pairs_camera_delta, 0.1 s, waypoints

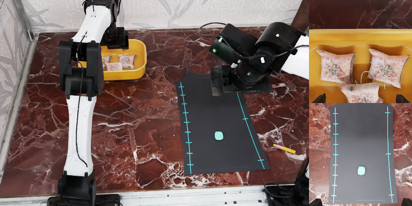R 207 -40 840, -2 23 97, 100 -6 4, 93. L -152 -193 1137, -3 30 95, 100 -5 4, 76. Camera 883, 0 -61 -79

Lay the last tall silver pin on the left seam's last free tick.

R: position x=+0 y=+0 z=+0 rotation rx=-0.2 ry=+0.0 rz=-0.2 | L: position x=+2 y=-18 z=-29 rotation rx=+2.5 ry=-0.1 rz=+0.7 grip=+1
